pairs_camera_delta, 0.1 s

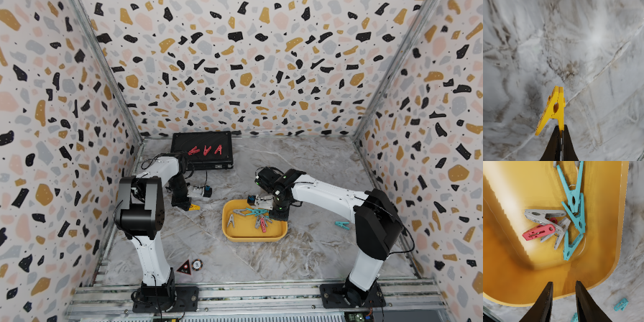R 137 198 867, 3 54 84, 22 -83 52, 25. L -220 187 914, 7 77 64, 13 63 -77, 3. Camera 879, 2 -64 -77

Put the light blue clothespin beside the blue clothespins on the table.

R: position x=-7 y=-4 z=+0 rotation rx=+1.6 ry=+0.5 rz=+0.4 grip=+1 | L: position x=-12 y=+4 z=-2 rotation rx=-1.0 ry=+1.3 rz=+2.2 grip=-3
